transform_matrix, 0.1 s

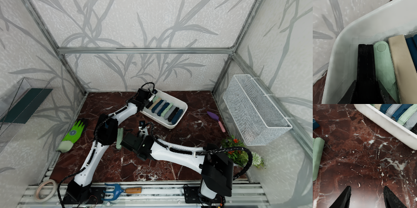R 250 3 124, 63 5 -77, 10 -99 1, 47. L 619 -6 49, 76 -24 -61, -56 -71 -42, 30. Camera -47 -60 795, 64 0 -77, -1 -100 0
right matrix: 0.768 0.100 0.632 0.250 0.086 -0.995 0.052 0.003 0.634 0.014 -0.773 0.124; gripper: 0.047
left matrix: 0.329 -0.565 0.757 0.619 -0.659 -0.711 -0.244 -0.006 0.676 -0.419 -0.606 0.049; gripper: 0.030

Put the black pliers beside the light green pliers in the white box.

right matrix: 0.769 0.100 0.632 0.250 0.087 -0.995 0.052 0.003 0.634 0.015 -0.773 0.124
left matrix: 0.321 -0.569 0.757 0.619 -0.659 -0.709 -0.253 -0.006 0.680 -0.418 -0.602 0.051; gripper: 0.023
